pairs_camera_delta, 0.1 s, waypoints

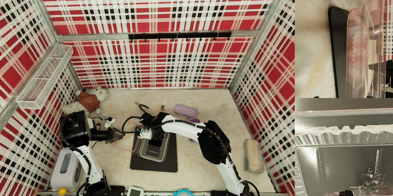R 45 263 900, -5 66 75, 31 -71 64, 1. L -152 226 940, 92 11 39, 38 -53 -76, 48. Camera 899, -3 -66 -75

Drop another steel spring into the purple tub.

R: position x=-1 y=-18 z=-14 rotation rx=+1.2 ry=-0.7 rz=+0.7 grip=-1 | L: position x=+0 y=+0 z=+0 rotation rx=-0.1 ry=+0.2 rz=+0.1 grip=+1
